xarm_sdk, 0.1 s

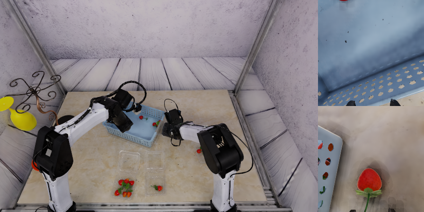R 416 -118 27, 51 19 -84, -16 -94 -31, 27. L 388 102 125, 28 -11 -96, -73 -67 -14, 31. Camera -131 -67 874, 66 0 -75, 0 -100 -1
right.set_servo_cartesian([416.3, -117.5, 27.4, -159.6, -26.6, -18.9])
right.set_gripper_position(267)
left.set_servo_cartesian([387.6, 101.8, 125.3, -171.8, -15.1, -49.7])
left.set_gripper_position(301)

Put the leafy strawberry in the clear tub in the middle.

right.set_servo_cartesian([417.7, -111.9, 20.6, -158.0, -25.9, -19.3])
right.set_gripper_position(275)
left.set_servo_cartesian([415.7, 86.1, 117.1, -172.8, -20.0, -60.0])
left.set_gripper_position(309)
